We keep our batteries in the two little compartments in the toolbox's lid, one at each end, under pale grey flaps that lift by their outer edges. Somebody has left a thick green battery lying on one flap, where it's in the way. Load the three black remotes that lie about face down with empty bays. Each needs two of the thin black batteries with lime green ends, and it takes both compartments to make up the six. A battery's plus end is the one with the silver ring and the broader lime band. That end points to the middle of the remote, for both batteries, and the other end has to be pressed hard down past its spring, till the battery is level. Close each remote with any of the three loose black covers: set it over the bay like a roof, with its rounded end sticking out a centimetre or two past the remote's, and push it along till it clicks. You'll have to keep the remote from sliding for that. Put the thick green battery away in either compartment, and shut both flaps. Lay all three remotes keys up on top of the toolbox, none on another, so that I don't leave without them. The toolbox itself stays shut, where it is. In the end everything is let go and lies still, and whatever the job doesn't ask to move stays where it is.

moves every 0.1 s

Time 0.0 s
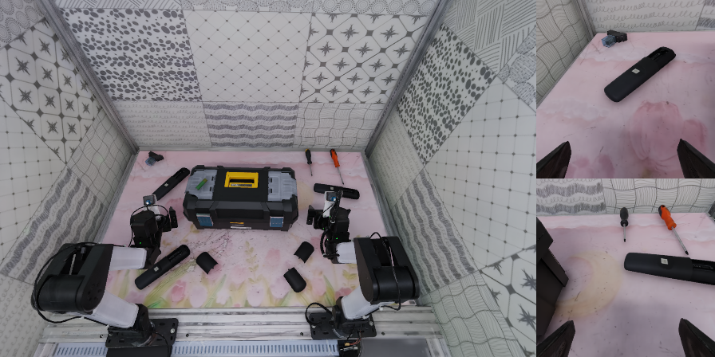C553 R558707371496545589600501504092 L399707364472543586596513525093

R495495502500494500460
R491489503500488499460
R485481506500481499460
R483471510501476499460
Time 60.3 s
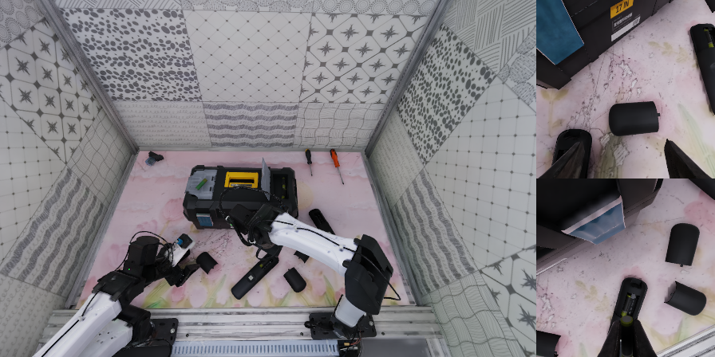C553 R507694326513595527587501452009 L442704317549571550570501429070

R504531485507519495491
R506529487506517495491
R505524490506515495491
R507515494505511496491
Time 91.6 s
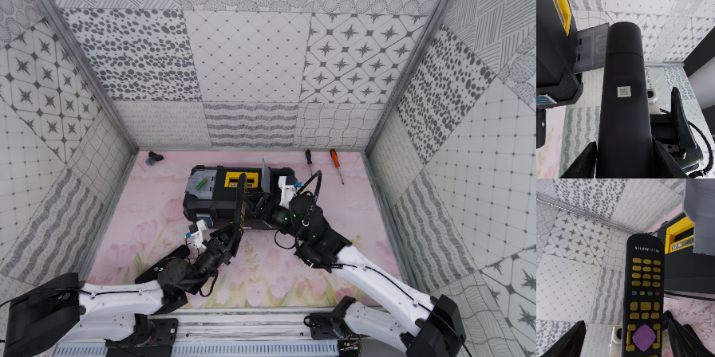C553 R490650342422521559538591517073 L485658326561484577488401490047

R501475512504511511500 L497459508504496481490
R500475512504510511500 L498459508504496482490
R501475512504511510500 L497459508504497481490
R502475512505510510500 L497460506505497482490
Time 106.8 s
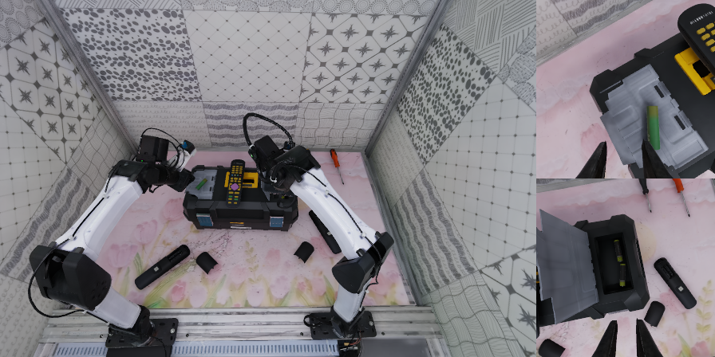C553 R517655358511588547598497483015 L437668375524579556586509450029

R506518526488500505500
R506516521490500503500
R501521514491499502500
R498521508492499503500
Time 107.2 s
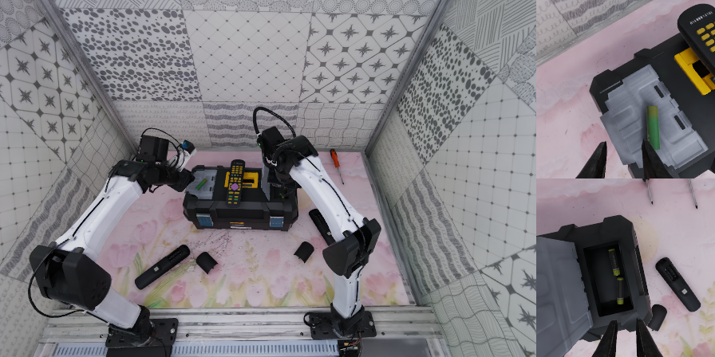C553 R519662366511592537598496480015 L437668375524579556586509450029

R498521509493499503500
R499523511494500503500
R499517509496500502500
R497514505497500502500
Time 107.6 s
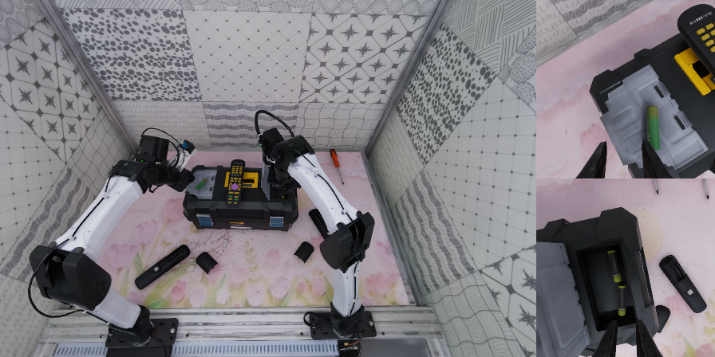C553 R519669369510595531598496480015 L437668375524579556586509450029

R496512503
R497513502
R498513501
R499510502
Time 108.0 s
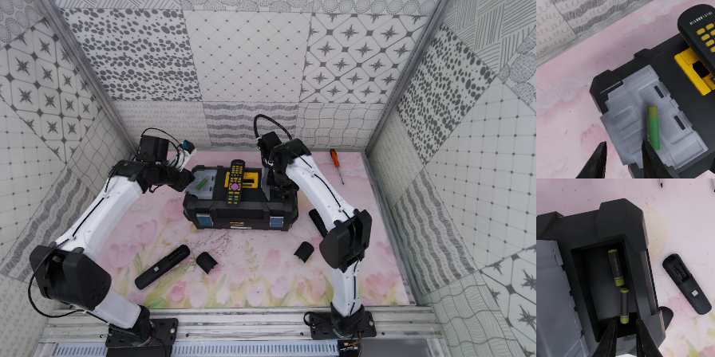C553 R519674369511595529598495480015 L437668375524579556586509450029

R499506502500500502500
R499503503
R499502502
hold
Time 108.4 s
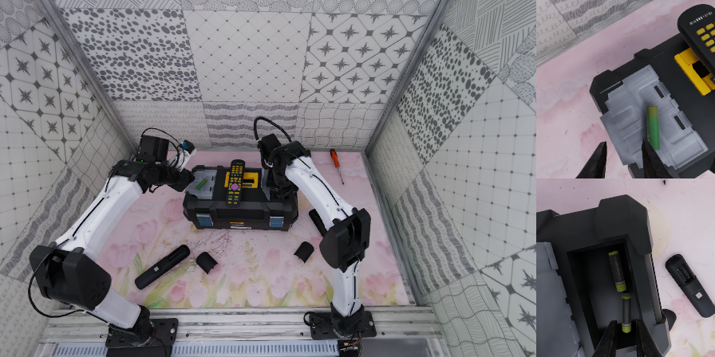C553 R519676370510595528598495480015 L437668375524579556586509450029

hold
R499496500
R500495500
R500496499
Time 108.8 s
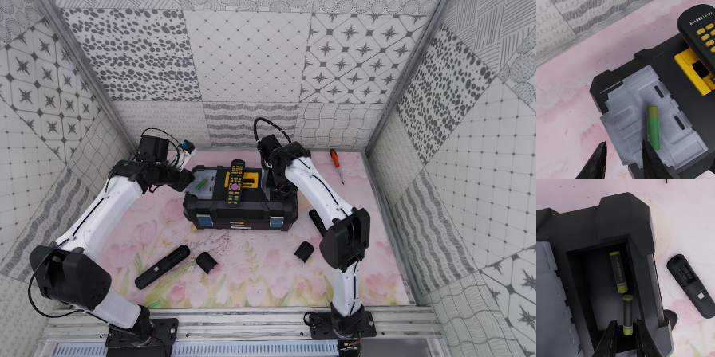C553 R518677370510595528598496480015 L437668375524579556586509450029

R501496499
R500496499
R501496499
R501496499
R501496499
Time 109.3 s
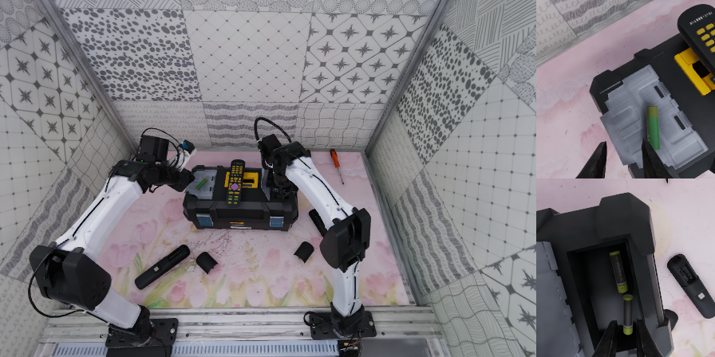C553 R518677370509595528598497480015 L437668375524579556586509450029

R500497499
hold
hold
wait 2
R501507500499501500500
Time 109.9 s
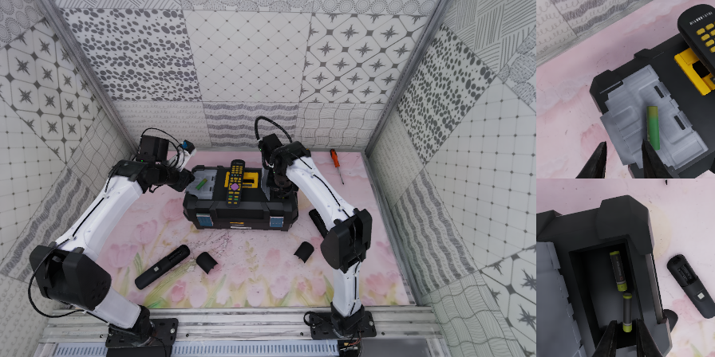C553 R518676370509595529598497480015 L437668375524579556586509450029

R501512500
R501513500500502500500
R500510502
R499507503502502501500
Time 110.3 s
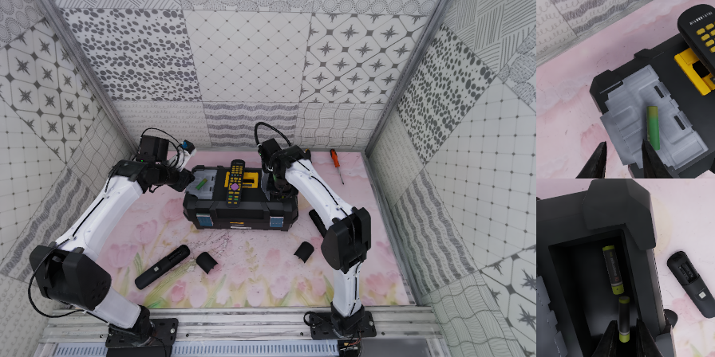C553 R519681369510596526598495480015 L437668375524579556586509450029

R499505504503502502500
R499505504502501501500
R499505504
R499505504
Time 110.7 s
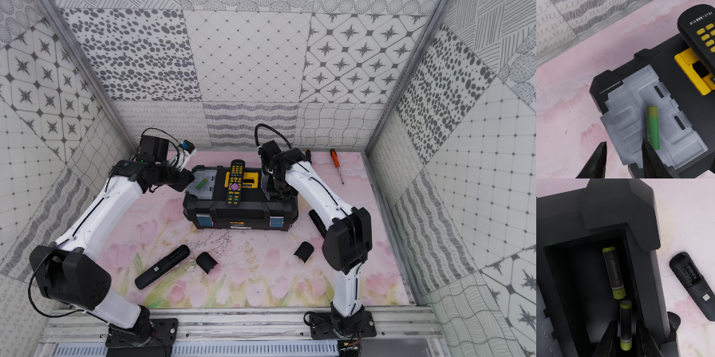C553 R519683369510596527598496480015 L437668375524579556586509450029

R500505503
R500503502
R500500502
R500500502
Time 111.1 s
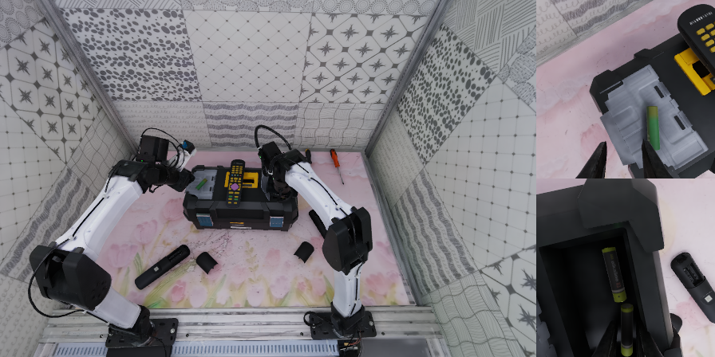C553 R519684369510596527598496480015 L437668375524579556586509450029

R500500502
hold
R500500501501501501484
R500500501501501501484
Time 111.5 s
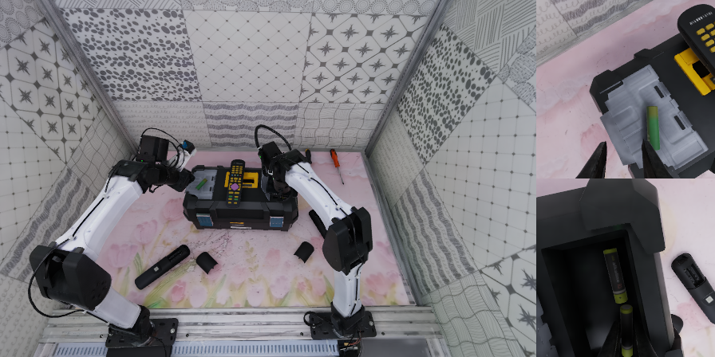C553 R519684369509596528598497480009 L437668375524579556586509450029

R500500501500501500491
R500500501500501500491
R500500501500501500491
hold
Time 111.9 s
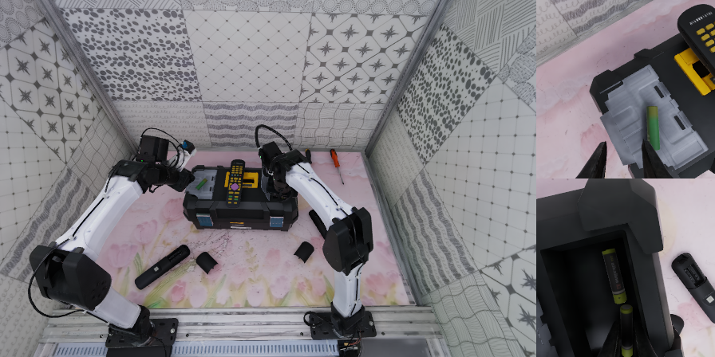C553 R519684369509595528598497479009 L437668375524579556586509450029

hold
hold
hold
R500492502
R499483503
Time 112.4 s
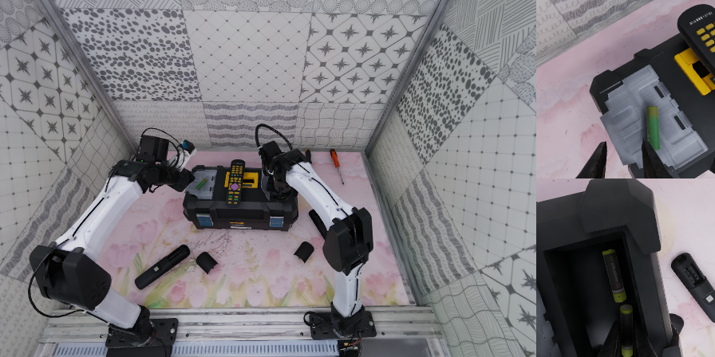C553 R519681370508595529598498479009 L437668375524579556586509450029

R499478504
R500481502
R511483498497494498491
R520482496497489498491
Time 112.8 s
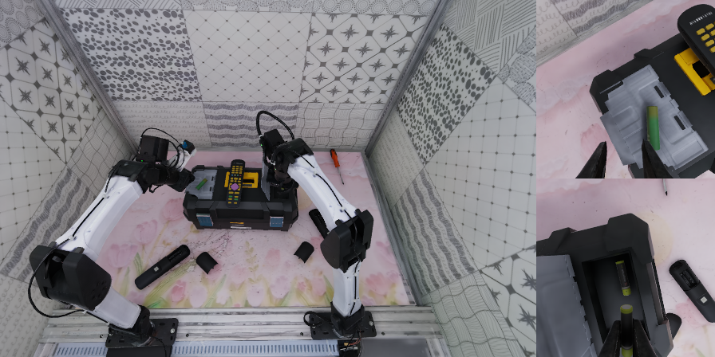C553 R519672372507594532598500480009 L437668375524579556586509450029

R533491493498485498491
R539493491501482500491
R538496488503481501491
R531506493505480502491
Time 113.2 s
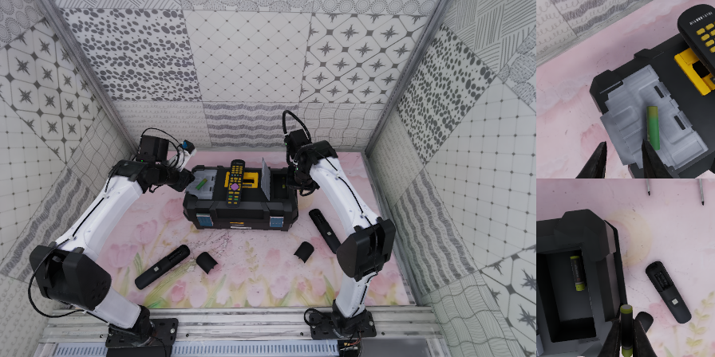C553 R534671369505595531599498490009 L437668375524579556586509450029

R524518499506479502491
R519527501505479502491
R514531505506480503491
R510531507508481503491
